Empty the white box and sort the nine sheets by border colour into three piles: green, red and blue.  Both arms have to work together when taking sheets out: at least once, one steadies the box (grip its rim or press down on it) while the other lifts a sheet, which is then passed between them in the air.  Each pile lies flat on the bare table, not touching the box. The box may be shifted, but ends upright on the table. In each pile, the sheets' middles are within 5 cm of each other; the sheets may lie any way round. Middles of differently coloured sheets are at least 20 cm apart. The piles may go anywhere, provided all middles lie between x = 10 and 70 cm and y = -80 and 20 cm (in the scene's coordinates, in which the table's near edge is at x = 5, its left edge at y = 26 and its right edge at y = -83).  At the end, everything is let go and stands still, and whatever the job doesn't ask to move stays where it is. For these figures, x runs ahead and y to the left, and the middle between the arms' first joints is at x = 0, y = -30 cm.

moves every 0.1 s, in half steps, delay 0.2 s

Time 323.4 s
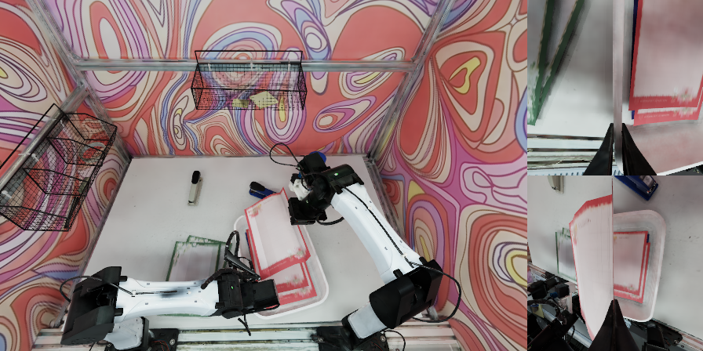C551 R526668337464593508592534520001 L495708294511595530594480527014

R449460546504588511500 L505424494507506499520
R433460541503594512500 L506372487513514502509
R440462542505590513500 L512350508528530511509
R452468543504584511500 L505356531543542521505
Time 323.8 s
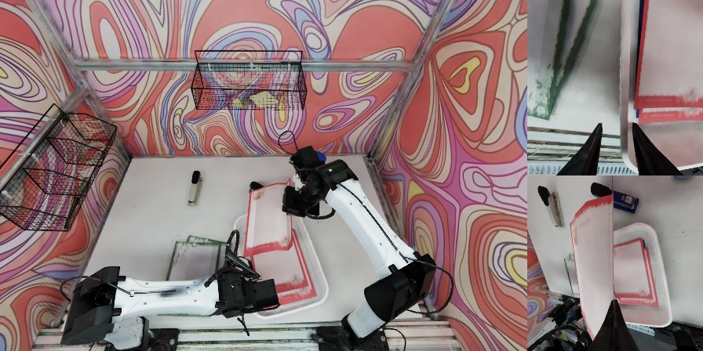C551 R521665343467592518593536490001 L494704293507595529595485526042

R476478535505562509500 L492376552552550534506
R493482528505540504500 L488390561557556543500
R506486521505524503500 L495394564558558546506
R505488518505514503500 L502394565560560547500
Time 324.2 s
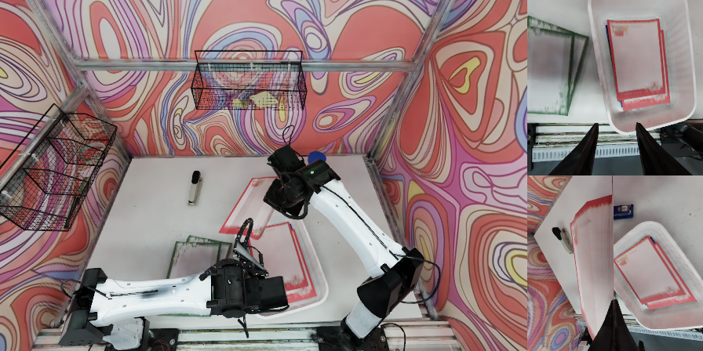C551 R513662346471591529583539461001 L497682296508590543599488506050

R502488514506508501500 L506388565560562545505
R500488513506506501500 L511384565561562543500
R501488512506504501500 L514382567561562543506
R500492509 L517378570562562541500
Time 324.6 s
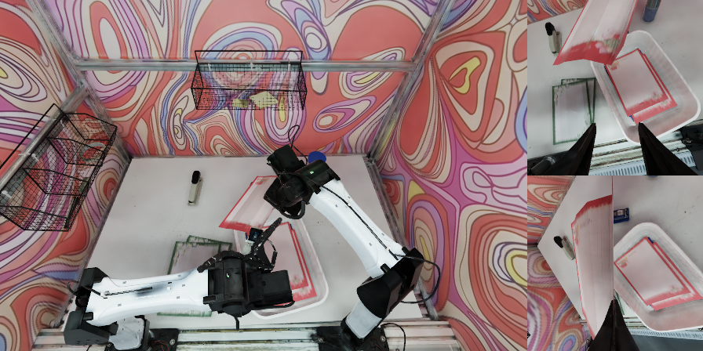C551 R513661348473591531580539455001 L497667304505578562597512477057

R499496506 L523412580551548527500
L525442590539532510500
L525476595527516500500
L530500590521510494500
